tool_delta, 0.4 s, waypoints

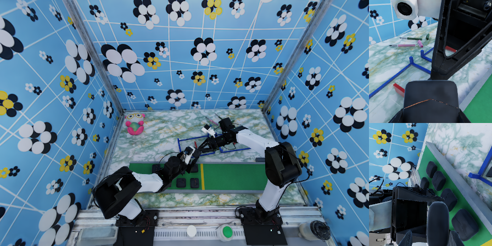R 86 729 415, -90 39 -19, 32 89 34, 38. L 45 759 390, 67 25 69, 72 0 -70, 52. Camera 893, -1 77 63, 100 1 0

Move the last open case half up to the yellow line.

R439543388453513520528 L454408409475459527486
